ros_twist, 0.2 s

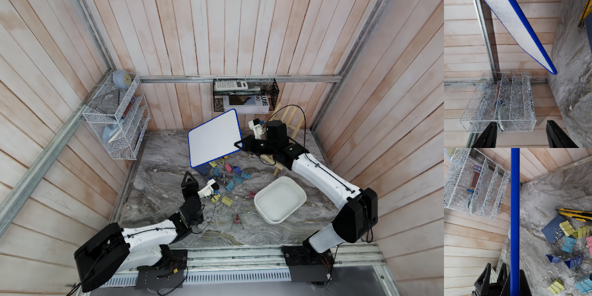R 377 -16 293, 45 79 -40, 28 -56 -78, 6. L 276 195 198, 97 23 -2, -2 2 -100, 49. Camera -121 65 884, 63 -2 -78, -3 -100 0

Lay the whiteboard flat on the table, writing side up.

right_twist: {linear: {x: 0.016, y: 0.108, z: -0.121}, angular: {x: 0.73, y: 0.50, z: 0.22}}
right_gripper: {position: 0.000}
left_twist: {linear: {x: 0.001, y: 0.000, z: -0.002}, angular: {x: -0.01, y: 0.00, z: -0.01}}
left_gripper: {position: 0.048}
